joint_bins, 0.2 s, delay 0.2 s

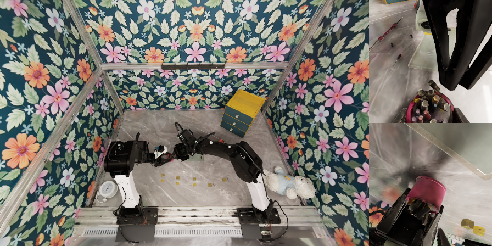R joints 48 123 88 -21 -24 112, 303 133 65, 3 65 -76, -83 -41 -38, 14. L joints 3 113 41 6 69 65, 317 167 28, 19 -92 -35, -98 -21 1, 45. Camera -113 62 906, 63 0 -78, 0 -100 -1

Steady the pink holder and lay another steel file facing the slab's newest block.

128 128 128 128 128 128 37 128 128 128 128 128 128 107
